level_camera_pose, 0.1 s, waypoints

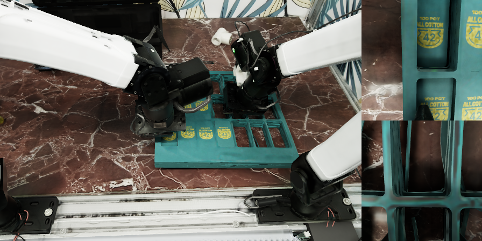R 149 541 467, -15 94 32, 99 13 6, 50. L -36 505 374, 2 95 32, 100 -5 7, 0. Camera 563, 1 78 62, 100 -1 0
R537635367485594532599513506050 L491626344502595532600495507000

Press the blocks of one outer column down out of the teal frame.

R535633367478592533597523501007 L491630343503595532600494507000
